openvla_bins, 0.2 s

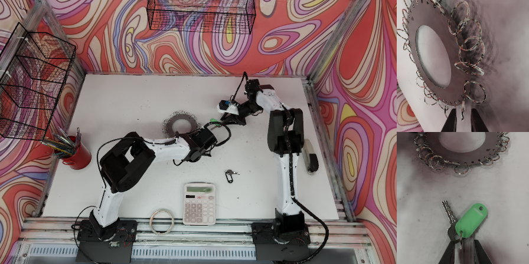R 113 -49 1080, -74 40 55, -9 -86 50, 19. L -75 44 1025, -31 -18 94, 29 92 27, 14. Camera 932, 1 -50 -87

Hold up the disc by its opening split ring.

128 127 127 129 128 127 49 128 128 128 128 128 128 40
